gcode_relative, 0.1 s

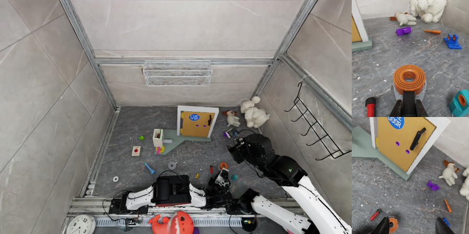R 214 -210 302, 76 20 -62, 48 -82 32, 54. L 160 -208 55, 86 -44 -25, -46 -89 0, 14. Camera -120 63 901, 64 0 -77, 0 -100 0

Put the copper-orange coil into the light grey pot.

T1 G91 G1 X0.0 Y0.0 Z0.0 A0.0 B0.0 C0.0 S52.6
T2 G91 G1 X0.0 Y-0.2 Z-0.5 A0.0 B0.0 C0.0 S0.0
